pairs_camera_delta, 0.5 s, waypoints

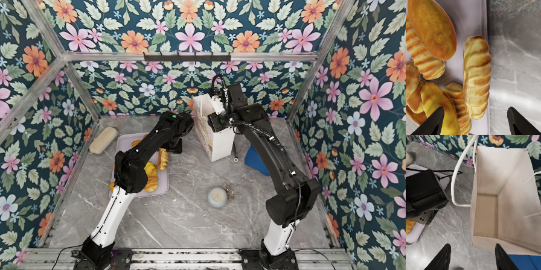R 50 -57 787, -34 -1 94, 87 -38 31, 50. L -174 74 957, -35 47 81, 94 18 30, 74. Camera 893, 0 -63 -78

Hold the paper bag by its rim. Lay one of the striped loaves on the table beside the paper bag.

R: position x=-18 y=+5 z=+47 rotation rx=+1.1 ry=-1.0 rz=-0.5 grip=-1 | L: position x=-18 y=+27 z=+49 rotation rx=+0.9 ry=+0.4 rz=-0.4 grip=-1
